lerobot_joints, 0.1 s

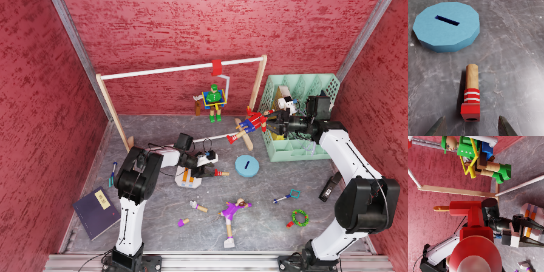R joints -1 98 86 -26 -67 43, 423 -158 315, 33 91 -25, 11 -30 -95, 26. L joints -20 122 74 -14 51 57, 374 24 44, -1 -83 -56, -100 3 -1, 48. Camera -119 73 890, 63 -1 -77, 0 -100 2
{"right_j1.pos": -0.9, "right_j2.pos": 97.6, "right_j3.pos": 86.2, "right_j4.pos": -26.2, "right_j5.pos": -67.4, "right_j6.pos": 42.8, "right_grip.pos": 28, "left_j1.pos": -20.4, "left_j2.pos": 122.3, "left_j3.pos": 73.5, "left_j4.pos": -14.1, "left_j5.pos": 50.6, "left_j6.pos": 57.3, "left_grip.pos": 52}

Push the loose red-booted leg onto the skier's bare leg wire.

{"right_j1.pos": -0.9, "right_j2.pos": 97.6, "right_j3.pos": 86.2, "right_j4.pos": -26.2, "right_j5.pos": -67.4, "right_j6.pos": 42.8, "right_grip.pos": 0, "left_j1.pos": -21.4, "left_j2.pos": 123.3, "left_j3.pos": 73.1, "left_j4.pos": -10.9, "left_j5.pos": 49.0, "left_j6.pos": 54.4, "left_grip.pos": 51}
